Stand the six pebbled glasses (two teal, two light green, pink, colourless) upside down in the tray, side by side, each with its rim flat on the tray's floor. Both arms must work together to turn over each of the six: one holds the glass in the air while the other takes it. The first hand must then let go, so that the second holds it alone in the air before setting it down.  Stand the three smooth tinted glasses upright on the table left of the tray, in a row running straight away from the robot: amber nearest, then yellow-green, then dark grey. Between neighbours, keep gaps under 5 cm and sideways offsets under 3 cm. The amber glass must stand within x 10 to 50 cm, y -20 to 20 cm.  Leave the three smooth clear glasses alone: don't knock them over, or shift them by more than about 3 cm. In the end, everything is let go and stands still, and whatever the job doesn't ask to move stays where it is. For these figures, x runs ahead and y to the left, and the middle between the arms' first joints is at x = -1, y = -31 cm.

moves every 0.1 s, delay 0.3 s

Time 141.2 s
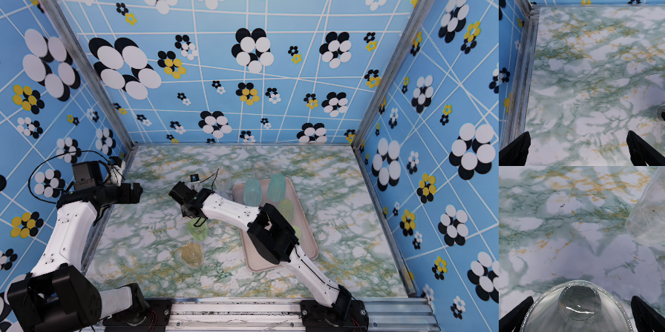C550 R452707372487582556597500522091 L394673366499576564600501500092

R499472495
R500459493
R500446491
R499439491502500503500
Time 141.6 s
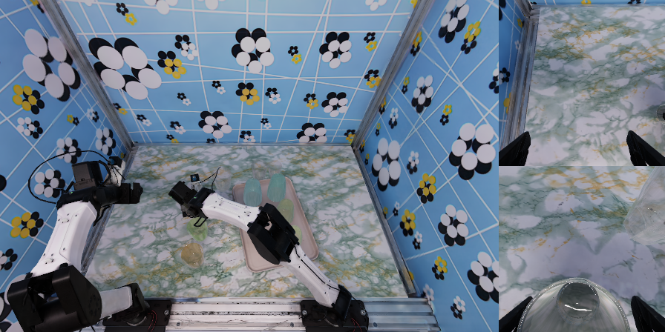C550 R453706372489583555597499522091 L394673366499576564600501500092

R499437491502500503500
R501446492502500503500
R503457494
R505474494
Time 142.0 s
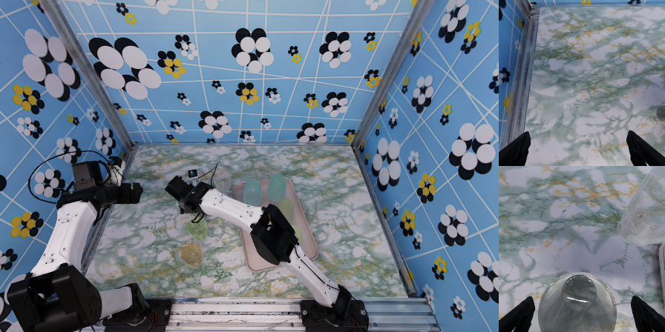C550 R453697371489583555597499522091 L394673366499576564600501500092

R504480494
R502484496
R500484497
R499484497
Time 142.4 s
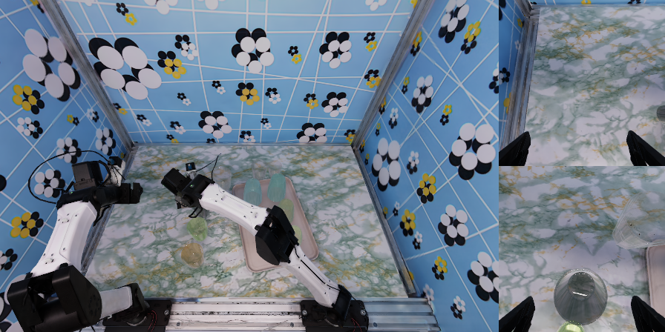C550 R453688370488583555598499522091 L394673366499576564600501500092

R499483498502500502500
R498483498502500503500
R498484499502500503500
R499488499
